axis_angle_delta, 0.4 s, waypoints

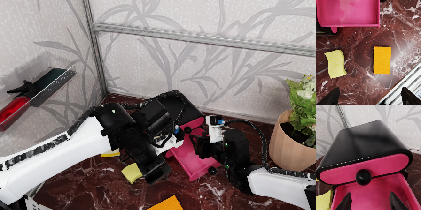R 412 19 163, 69 67 -30, 63 -75 -21, 51. L 211 123 227, 25 -25 -94, -71 -70 0, 81. Camera -110 29 760, 72 20 -66, 27 -96 0

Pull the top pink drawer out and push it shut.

right position: -0.4 0.7 -0.6; rotation: -0.56 0.28 0.78 1.7; gripper: 5.2
left gripper: 8.2
